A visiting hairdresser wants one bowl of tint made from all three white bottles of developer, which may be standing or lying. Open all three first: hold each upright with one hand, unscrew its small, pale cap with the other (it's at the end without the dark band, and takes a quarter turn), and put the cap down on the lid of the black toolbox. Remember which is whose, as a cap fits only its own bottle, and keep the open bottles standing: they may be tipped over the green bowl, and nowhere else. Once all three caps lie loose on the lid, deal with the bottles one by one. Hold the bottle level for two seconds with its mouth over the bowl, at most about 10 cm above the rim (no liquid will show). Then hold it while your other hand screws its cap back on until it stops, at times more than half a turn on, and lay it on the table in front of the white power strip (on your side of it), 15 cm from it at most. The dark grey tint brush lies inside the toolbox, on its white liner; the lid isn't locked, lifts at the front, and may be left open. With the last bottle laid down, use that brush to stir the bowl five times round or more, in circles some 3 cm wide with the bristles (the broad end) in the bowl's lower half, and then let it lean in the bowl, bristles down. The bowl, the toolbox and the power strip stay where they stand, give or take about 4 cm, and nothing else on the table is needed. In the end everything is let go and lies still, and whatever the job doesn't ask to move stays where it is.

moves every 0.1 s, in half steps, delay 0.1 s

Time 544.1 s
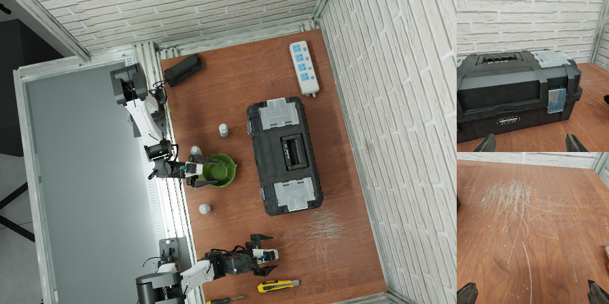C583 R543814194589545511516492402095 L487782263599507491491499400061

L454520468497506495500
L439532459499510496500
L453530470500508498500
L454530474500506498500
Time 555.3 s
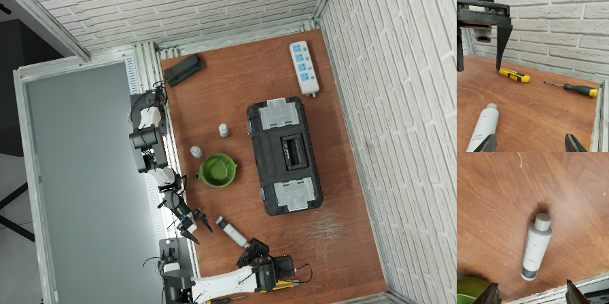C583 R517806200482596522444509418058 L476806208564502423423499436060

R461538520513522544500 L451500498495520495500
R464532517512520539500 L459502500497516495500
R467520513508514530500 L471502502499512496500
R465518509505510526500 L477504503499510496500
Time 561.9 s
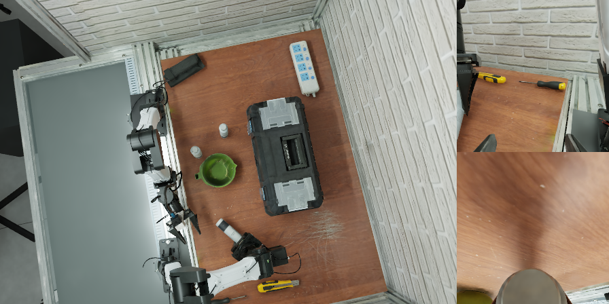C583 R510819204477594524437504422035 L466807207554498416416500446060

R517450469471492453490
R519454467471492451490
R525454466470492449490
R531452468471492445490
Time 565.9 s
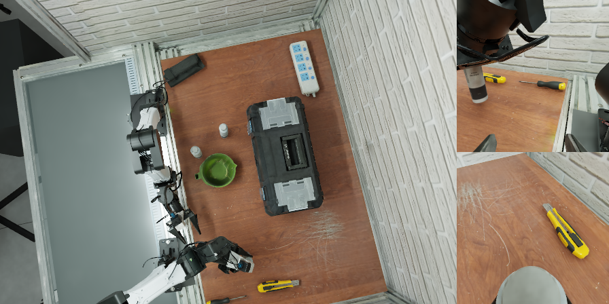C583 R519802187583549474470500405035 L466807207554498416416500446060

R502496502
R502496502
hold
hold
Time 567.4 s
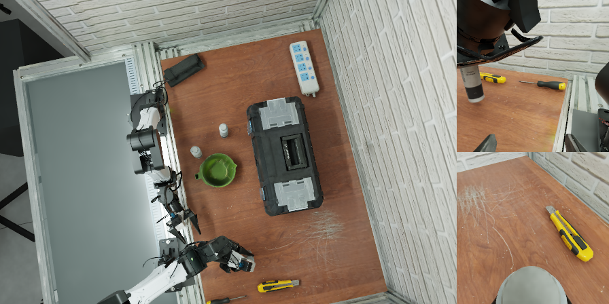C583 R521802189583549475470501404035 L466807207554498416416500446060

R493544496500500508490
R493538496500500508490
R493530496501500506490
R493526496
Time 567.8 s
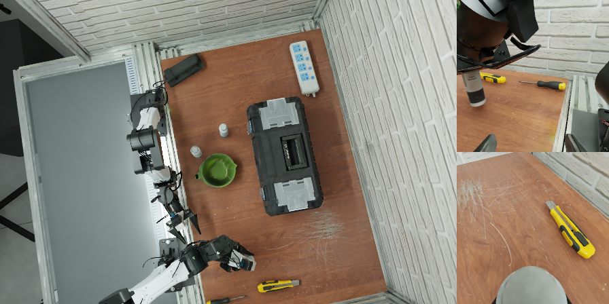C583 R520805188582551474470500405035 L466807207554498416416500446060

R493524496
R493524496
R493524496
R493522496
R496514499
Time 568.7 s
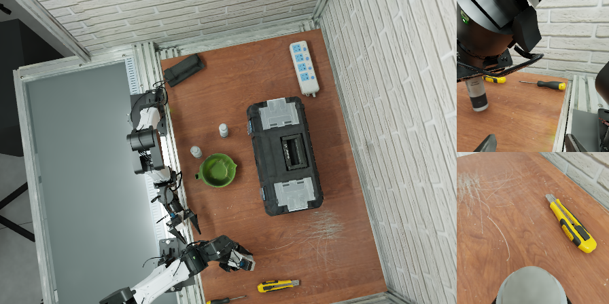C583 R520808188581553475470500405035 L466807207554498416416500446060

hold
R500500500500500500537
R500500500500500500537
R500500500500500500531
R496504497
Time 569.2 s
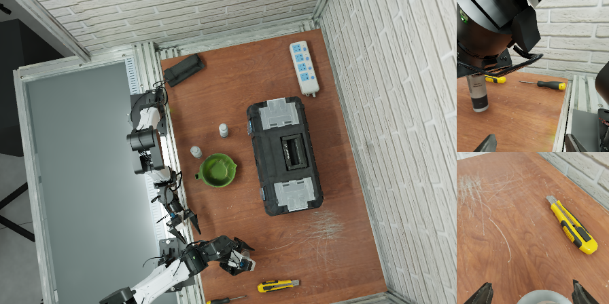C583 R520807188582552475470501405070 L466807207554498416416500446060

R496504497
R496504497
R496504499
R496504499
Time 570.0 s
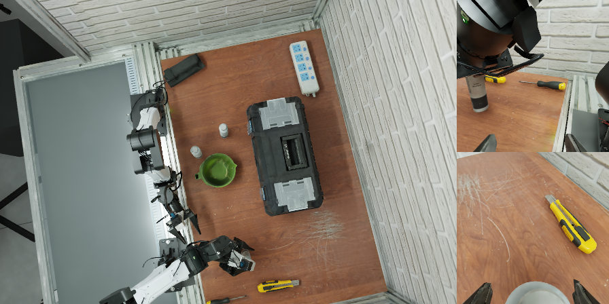C583 R520807188581552475470500405070 L466807207554498416416500446060

R464494497496504507500 L511502496
R451476500496506507500 L520502492502498500500
R445462507497504505500 L527502489
R449456508496502511500 L535504487
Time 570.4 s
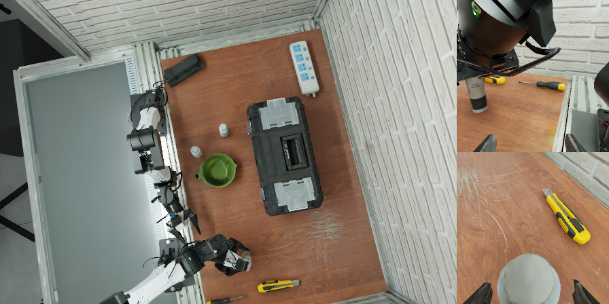C583 R514805189580555475470499404070 L467806206554498416416500446060

R450460504496500518500 L537510487504496501500
R460458498498500528500 L544518485506494501500
R468454495501500535500 L548522484505494503500
R489446496506502540500 L561520482505492503500
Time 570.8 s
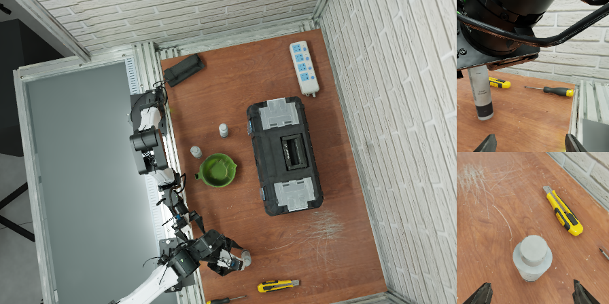C583 R509796191576561477472499404070 L474805205556497417417500444060

R501450494509504547500 L571518482505492503500
R509466494512504551500 L574518479505492503500
R510482500512500558500 L574520479505492503500
R507496504514498560500 L574524479507492504500
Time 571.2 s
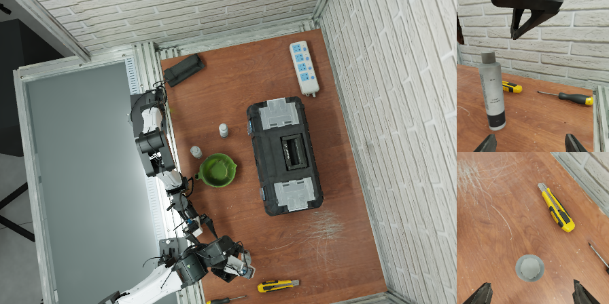C583 R513787189560577476465498406070 L485805202561497421421500439060

R505494507516496559500 L574524479507492504500
R500498508521494557500 L574522479505492503500
R492502509523494558500 L572522480505492503500
R486502509525492558500 L563524483507492504500
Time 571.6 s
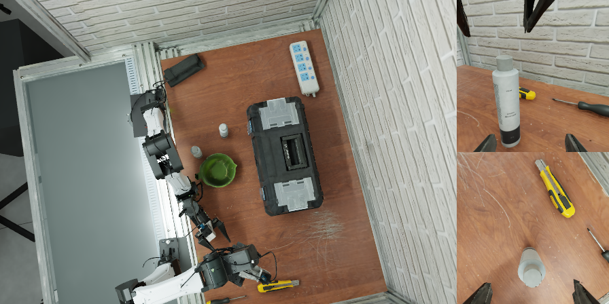C583 R517785188538591483462498407070 L497805199565497424424500435060

R481502512525492554500 L554524485507494506500
R479502512520490543500 L537522489505496503500
R477504512518490541500 L533522490505498503500
R479502512518492539500 L530522492505498503500
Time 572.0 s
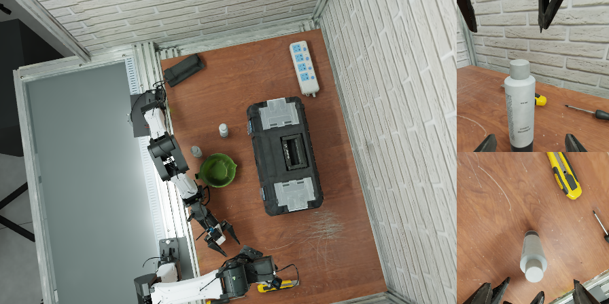C583 R518785188519598492463500407070 L503806197567497426426500433060

R486500509517494536500 L530520492505496503500
R486508507514494530500 L528516494
R484514507510494522500 L524516495
R488516508507494518500 L521516496
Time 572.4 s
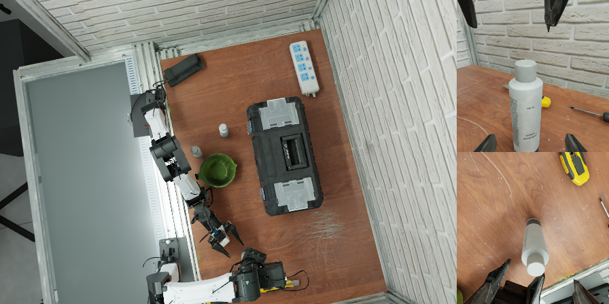C583 R518785188507600499463501407070 L507806196568498426426500432060

R494518507505496513500 L521518496
R499520504503496513500 L521516496502498502500
R497516504504496511500 L517516495
R497512504502496509500 L513516497
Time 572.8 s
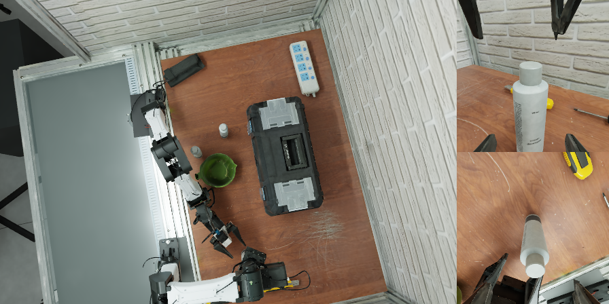C583 R518787188503600499463501407070 L509806196568498427427500432060

R495508503503496507500 L511514498
R495508503503496507500 L511514498
R495508503503496507500 L511514498
R495508505503496507500 L508512500
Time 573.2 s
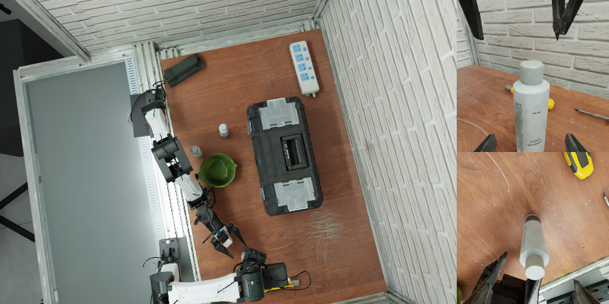C583 R518787188503600500463501407070 L509807196568498427427500432060

R495508503503498507500 L504510501
R495506503501498506500
R496504501
R496500501
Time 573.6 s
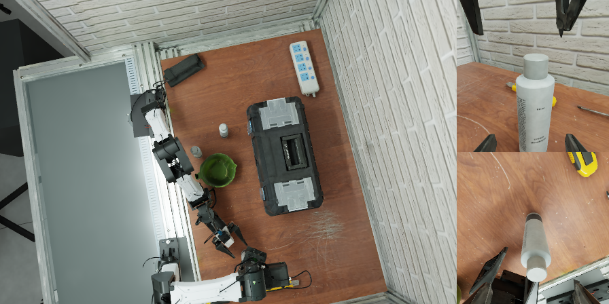C583 R518788189500600501464501407070 L510808196569500427427500431060

hold
hold
hold
hold
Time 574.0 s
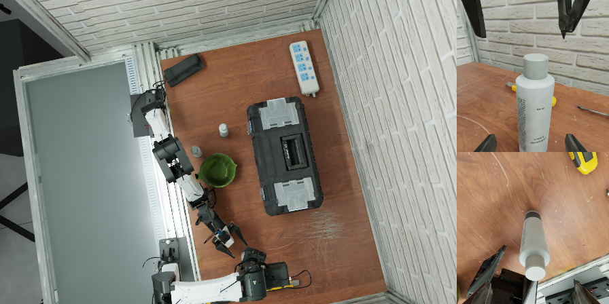C583 R517788189499600501464500407070 L510808196569500427427500431060

hold
R502506500500500498463 L506506489
R500514500501500496463 L513514478502500500500
R500522500500500498480 L520522472
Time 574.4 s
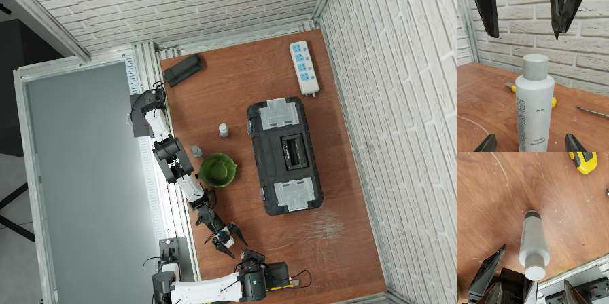C583 R517789189499600501464500407034 L511809194569499427427500431060

R498526500 L522526472
R500520500 L521526478
R500516500501500494500 L520522484
R502508500502500492500 L514514491
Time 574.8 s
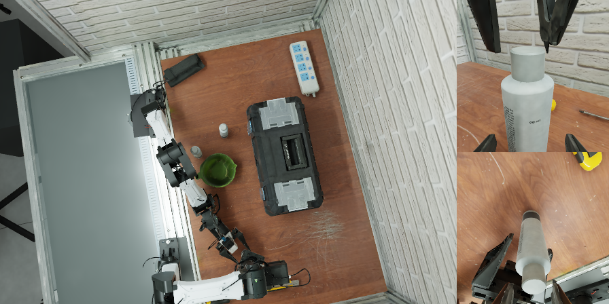C583 R516793189497600500464499407034 L514812190568499427427500432060

R502504502502500492500 L512510492
R500502500502500492500 L512508492
R498504500501500494500 L512510490
R498506500 L514512491
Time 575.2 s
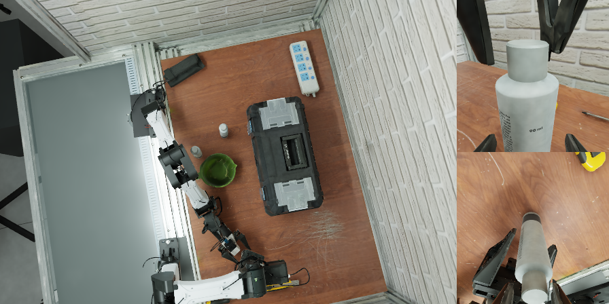C583 R516795189497600500464499407034 L516813188568499427427500432060

R498508500 L514514491
R498506500 L509512494
R498500500501500494500 L507508497
R500496500501500494500 L502506500
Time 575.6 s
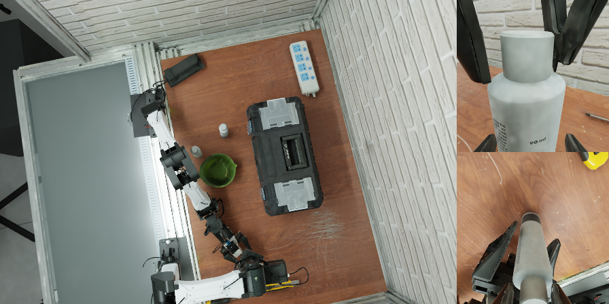C583 R516797189497600500464499407034 L517814186568500427427500432060

R500494500501500494500 L502504500
R498494500499500494500
R500494500499500494500
R498496500
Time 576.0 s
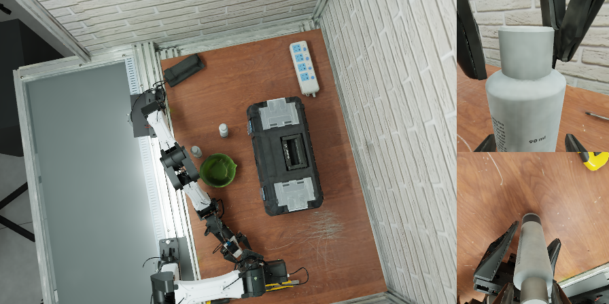C583 R516796189498600501464500407034 L517815186568500427427500432060

hold
hold
hold
hold
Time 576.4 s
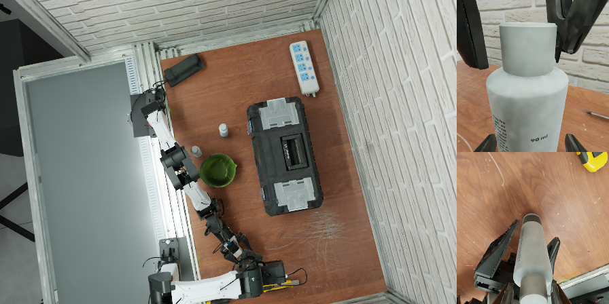C583 R516796189500600501464501407034 L517815187569501427427500431060

hold
R500500500500500500467 L500498500498500500460
R500500500500500500467 L500498500498500500460
R500500500500500500481 L500498500498500500460
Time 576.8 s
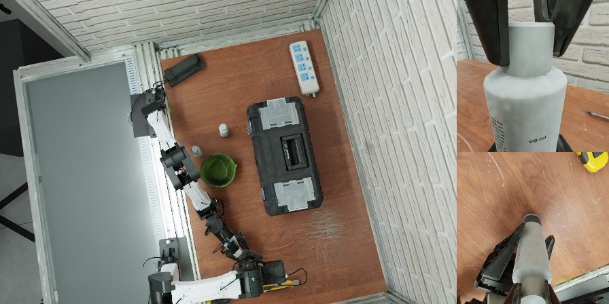C583 R516796189500600501464501407021 L518815187569500427427500431034

R500500500500500500481 L498498500498500500467
R500500500500500500481 L498498500498500500467
L498498500498500500467
R500500500500456500490
R500500500500412500490
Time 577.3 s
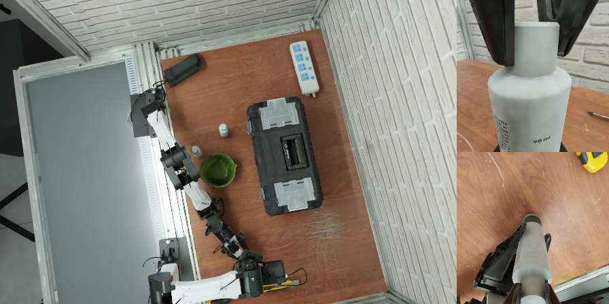C583 R516796189500600501466501406021 L518815187569500427427500431034

R500500500500374500490
R500500502500352502490
R500500502500342502490
R500500500498338502490
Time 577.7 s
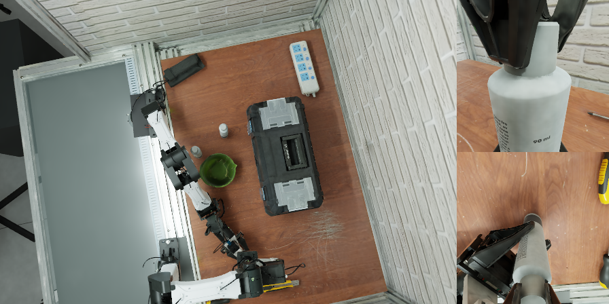C583 R516796189500600501526501403021 L518815187569500427427500431034

R500500498498338502490
R500500498498338502490
R500490498498380502490
R500482498498424502490
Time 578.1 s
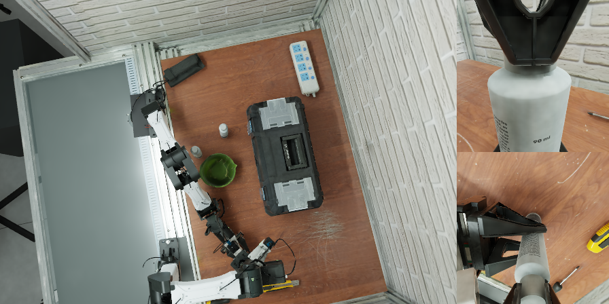C583 R515795188500600500584500445021 L518815187569500427427500431034

R500480498500460502490
R500476498500478502490
R498478500499488504490
R500478500499492504490
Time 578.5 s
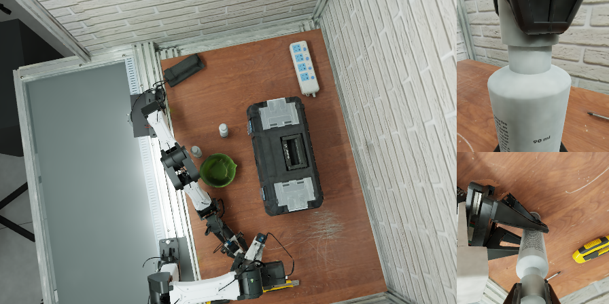C583 R515792188501600500591499459021 L518815187569500427427500431034

R498480500499494504490
R498484500499496504490
R496492499499496506490
R498496500499498506490
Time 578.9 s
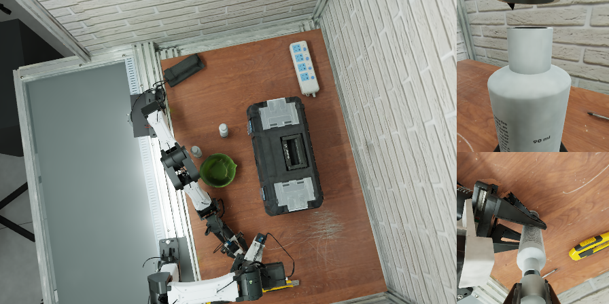C583 R515790188501600500591499460021 L518815187569500427427500431034

R500498500499498506490
hold
hold
hold
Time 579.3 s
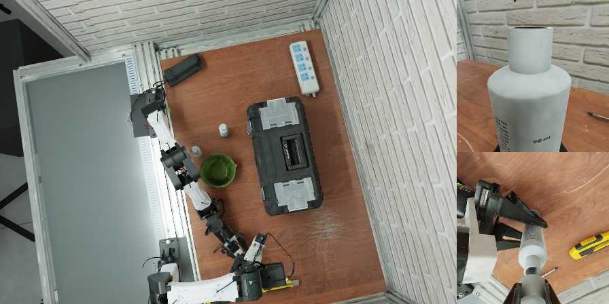C583 R515789188501600500591500460021 L518815187569500427427500431034

hold
hold
hold
hold
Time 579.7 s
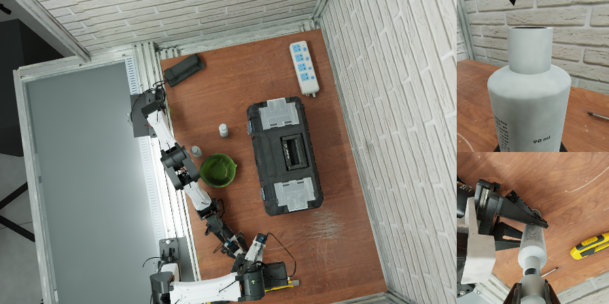C583 R515789188499600500592501460021 L518815187569500427427500431034

hold
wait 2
R498490502 L498500500500500500537
R493480503500500502490 L500500500500500500537
R503474517504504499490 L500500500500500500531
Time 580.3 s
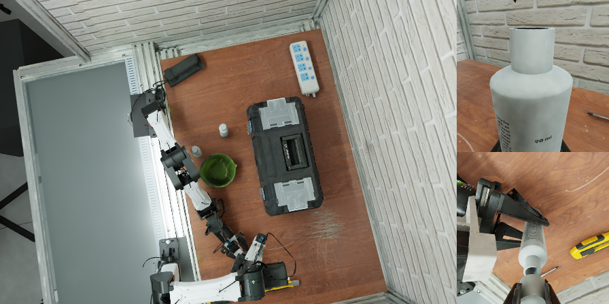C583 R515788188499600500592501460021 L518815187569499427427500431069

R510474531507508497490
R515480556511510496490
R519482575513514495490
R520484590518516493490 L495496505
